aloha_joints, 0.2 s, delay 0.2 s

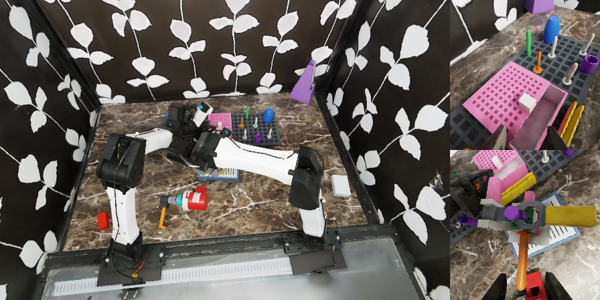R joints 63 111 103 -72 35 100, 261 19 187, 56 -12 -82, -55 -79 -27, 36. L joints -22 120 76 10 31 20, 479 19 104, 46 -75 -48, -85 -53 0, 37. Camera -160 3 880, 55 -4 -84, -9 -100 -1
[-0.381, 2.092, 1.333, 0.169, 0.544, 0.350, 0.41, 1.093, 1.931, 1.805, -1.254, 0.607, 1.748, 0.40]

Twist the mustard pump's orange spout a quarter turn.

[-0.381, 2.094, 1.334, 0.168, 0.545, 0.351, 0.40, 1.121, 1.999, 1.871, -1.309, 0.593, 1.835, 0.40]
